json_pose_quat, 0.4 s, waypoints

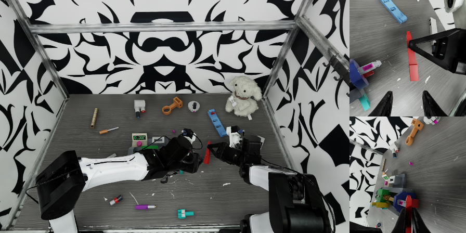R 327 -203 111, 62 68 -40, 13 -59 -80, 7. L 260 -132 131, 42 -62 -67, -47 -78 42, 39. Camera -130 -47 861, 64 -1 -77, -1 -100 0
{"right": {"position": [0.327, -0.203, 0.111], "rotation": [0.443, -0.832, 0.092, -0.322], "gripper": 0.007}, "left": {"position": [0.260, -0.132, 0.131], "rotation": [0.288, 0.897, -0.169, 0.290], "gripper": 0.039}}

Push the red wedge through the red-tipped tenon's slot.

{"right": {"position": [0.325, -0.202, 0.109], "rotation": [0.440, -0.834, 0.094, -0.319], "gripper": 0.000}, "left": {"position": [0.253, -0.150, 0.124], "rotation": [0.301, 0.906, -0.140, 0.263]}}
